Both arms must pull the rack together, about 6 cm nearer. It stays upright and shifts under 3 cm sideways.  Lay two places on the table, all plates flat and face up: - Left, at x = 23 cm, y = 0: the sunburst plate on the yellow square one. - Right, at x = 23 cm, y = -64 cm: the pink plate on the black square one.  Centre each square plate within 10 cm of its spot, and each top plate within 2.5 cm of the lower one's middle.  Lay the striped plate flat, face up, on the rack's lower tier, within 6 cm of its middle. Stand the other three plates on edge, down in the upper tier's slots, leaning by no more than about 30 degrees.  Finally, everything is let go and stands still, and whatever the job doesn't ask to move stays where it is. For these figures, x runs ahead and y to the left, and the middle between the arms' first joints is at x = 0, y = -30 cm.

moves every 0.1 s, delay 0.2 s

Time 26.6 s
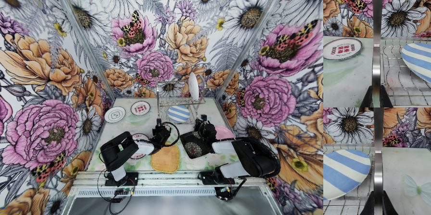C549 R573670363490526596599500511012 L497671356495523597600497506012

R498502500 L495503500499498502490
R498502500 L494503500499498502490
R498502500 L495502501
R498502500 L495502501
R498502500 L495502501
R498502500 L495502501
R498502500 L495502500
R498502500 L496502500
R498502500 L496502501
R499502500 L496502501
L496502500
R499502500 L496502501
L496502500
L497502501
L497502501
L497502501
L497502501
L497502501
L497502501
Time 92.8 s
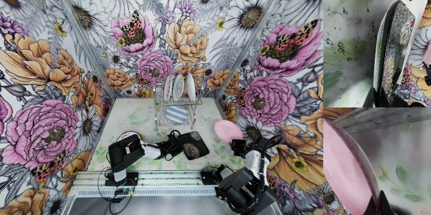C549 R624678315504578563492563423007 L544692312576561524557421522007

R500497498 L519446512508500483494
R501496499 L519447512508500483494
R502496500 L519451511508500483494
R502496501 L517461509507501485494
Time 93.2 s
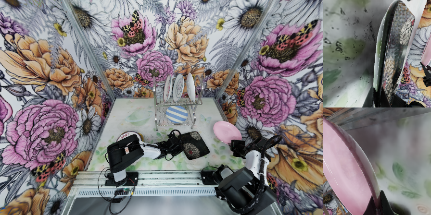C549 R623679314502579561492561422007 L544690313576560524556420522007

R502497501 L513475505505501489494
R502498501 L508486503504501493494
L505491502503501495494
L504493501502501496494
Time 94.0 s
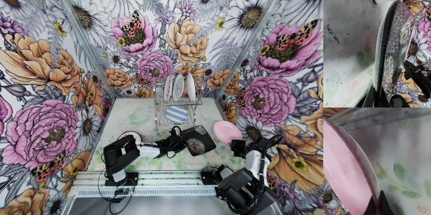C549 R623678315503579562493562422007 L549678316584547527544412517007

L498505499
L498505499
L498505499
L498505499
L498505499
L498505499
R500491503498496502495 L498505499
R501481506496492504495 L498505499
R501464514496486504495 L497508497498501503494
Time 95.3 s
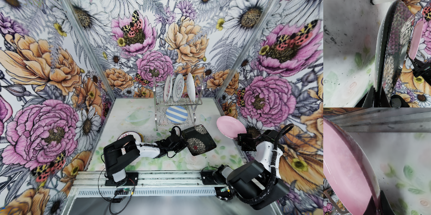C549 R629664321497580560503560420007 L549677316584546527543411516007

R453464513498466507495 L563504503496512507494
R458470514499470506495 L569501505498512503494
R465475514500476505495 L566501505499510501494
R474487506500485505495 L547511503499507501494
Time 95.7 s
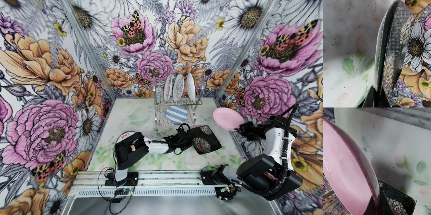C549 R624649330480580556528560425007 L563679319583552521549414516007

R480495499499491506495 L532519502499505502494
R485501495498495506495 L515531499498503504494
R487502496498497506495 L508536498498503505494
R489501497499497505495 L506529497499503503494
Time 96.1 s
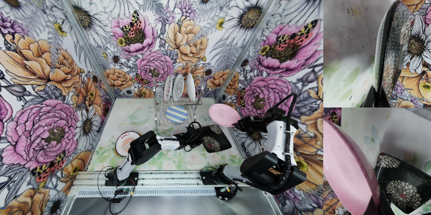C549 R619644333472580554539560430007 L579682321585550518549414513007

R489500498499498505495 L507518497
R491501498499498505495 L508509497501503498494
R493501499499499503495 L508506498501503497494
R496501500 L507505497
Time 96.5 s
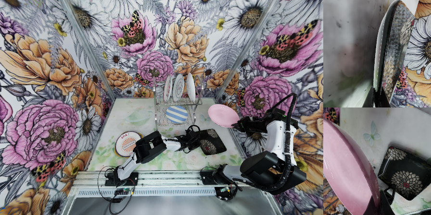C549 R617644333470580552539561431007 L578694321581556516554418515007

R498500500 L505506496
L504504495
L504502496
L504502496
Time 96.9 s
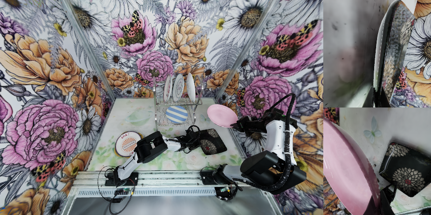C549 R616644333467579552539561431007 L579694322582555516553416514007

L504502496
L504502496
L503501496
L503500497
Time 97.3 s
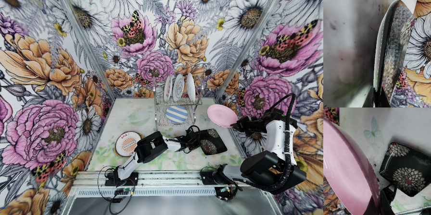C549 R616644333467579552538561431007 L579695321582554516553416514007

L502500497
hold
hold
hold
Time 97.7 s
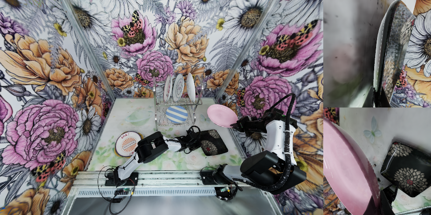C549 R616644333467579552538561431007 L580695320583554514552416513007

L499500502
L499500502
L499500502
L498501502
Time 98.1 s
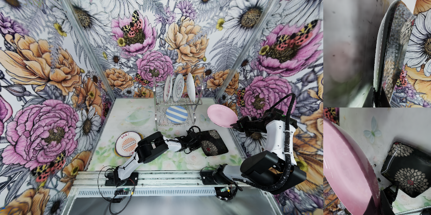C549 R616644333467579552538561430007 L580695320583554514553416513007

L498501502
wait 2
L499500500500499501514
L499500500500499501512
L497499500500499501522
L490504499499499503512
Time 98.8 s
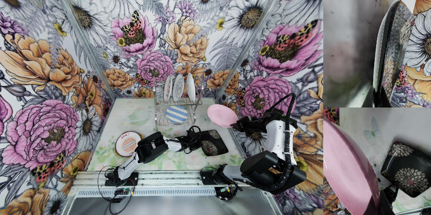C549 R616644333467579552538561430007 L581694320584553514552415513014

L481505496499499504506
L473505493498500505500
R500500500501497499495 L466498490497500507500
R500500500502495497495 L464493491497500507500
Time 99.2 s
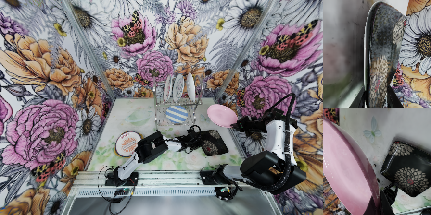C549 R616644333467579552538561430007 L581692320585550515549414511031

R500519490503486495495 L463480493497500506500
R501538479504478494495 L461475493497501506500
R500557468503472495495 L441493493496502507500
R501561465503470495495 L421516491495502510500
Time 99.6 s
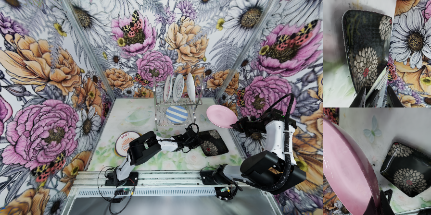C549 R616647331466580550544560433007 L576678319588545516544411508031

R501561467504470496495 L411539492492500514500
R501563468504471498495 L415544493492498514500
R502560474502478499495 L444538491492499512500
R502556480501484498495 L466535488493500511500
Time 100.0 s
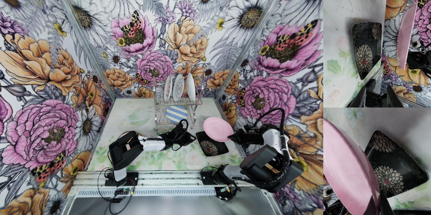C549 R617667320457581541559559445007 L557669320589542517541409507031

R501546490500490498495 L482534488493502511500
R500541495499495498495 L482537487492501512500
R498531497499498500495 L482538487491501512500
R496524496498499502495 L482538487491501512500
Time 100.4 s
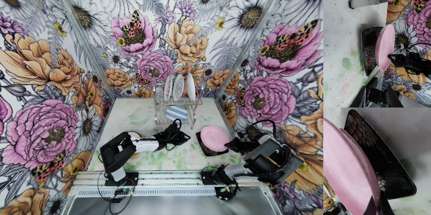C549 R617683314453581534567558453007 L550668321589541519540409507031

R494519495498499504495 L484535488492501512500
R492518494497499505495 L487529491493500510500
R490513493497499506495 L491520494495500508500
R491508494497499505495 L493515496496500506500
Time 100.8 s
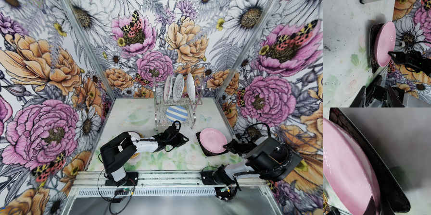C549 R618690314455582534568557454007 L547674319587546516545411509031

R492505494497499504495 L496509498498500504500
R492505494497499504495 L498505500
R492505494497499504495 L499503500
R492505494497499504495
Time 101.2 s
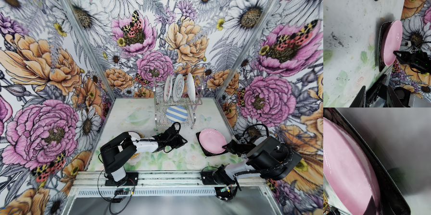C549 R617692314454582534568557454007 L545677318585551514550414512031

R493505494497499504495
R494504494497499503495
R496503494497499502495
R497502494497499501495
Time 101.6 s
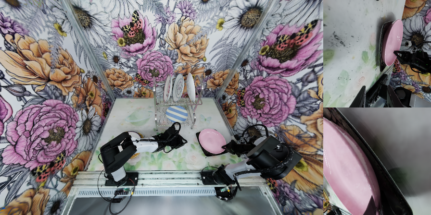C549 R616693314452581534566559454007 L545678318584552514550415512031

R497502495
R497501495
R498501496
R498501497
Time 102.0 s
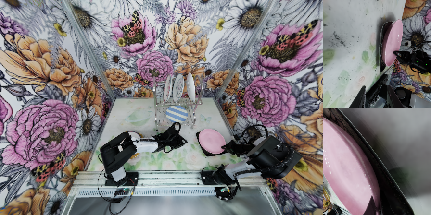C549 R616693314451580534566559454007 L545678318584552514551415512031

R499501498
hold
hold
hold
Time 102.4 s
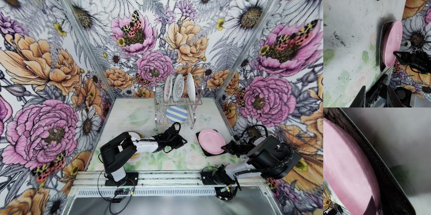C549 R615693313450580533565559453007 L545678318584552514551415512031

R500500500500500500514
R499499501500500500507
R498497502500500500517
R497494506502501500509
R500491506503501500512
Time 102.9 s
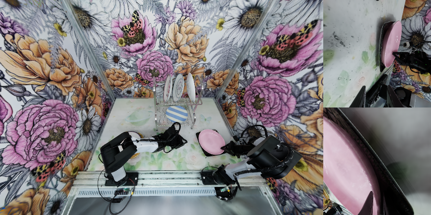C549 R615694312450582530566558452017 L545678318584552514550414512031

R504490503502501499506
R509486500
R513483498502502499500
R516479499503502498500
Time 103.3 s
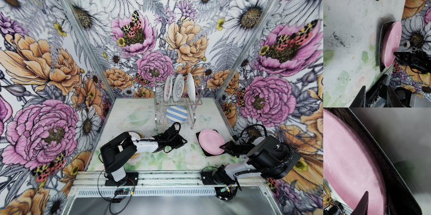C549 R614693312449581529566559453029 L545678318584552514550414512031

R517477500505502498500
R517473501505501497500
R516470501505501497500
R518461500503501494500
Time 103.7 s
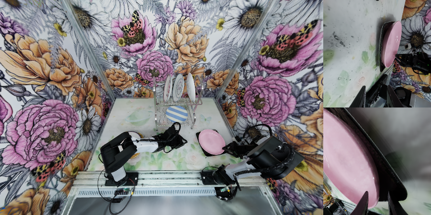C549 R617690309449582526566556450029 L545678318584552514550414512031

R519453498502501491500
R514461500503501492500
R507473502504501496500
R501485503504501499500
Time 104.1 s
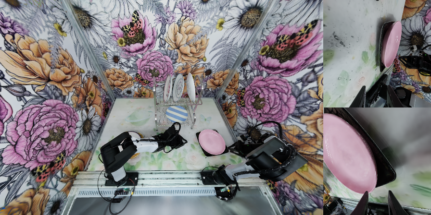C549 R622681307454586524569551449029 L545678318584552514550414512031

R503489506505502500500
R505489508506502499500
R506489509507502498500
R505490509507502498500
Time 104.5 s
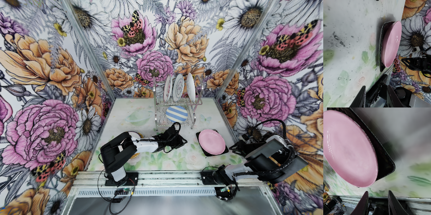C549 R622679305454586521570550449029 L545678318584552514550414512031

R503492508506502499500
R502494506504501499500
R502497504
R501499502
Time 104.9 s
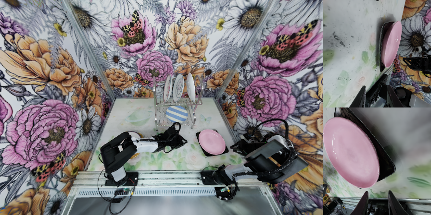C549 R623677307456586525570551450029 L545678318584552514550414512031

hold
hold
hold
hold
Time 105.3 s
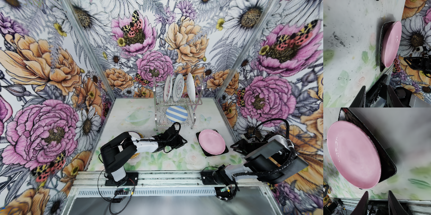C549 R623676308456586527570552450029 L545678318584552514550414512031

hold
hold
hold
hold
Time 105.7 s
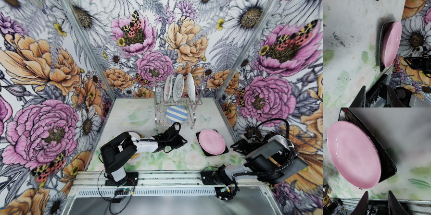C549 R623676308456586527570552451029 L545678318584552514550414512031

hold
hold
hold
hold
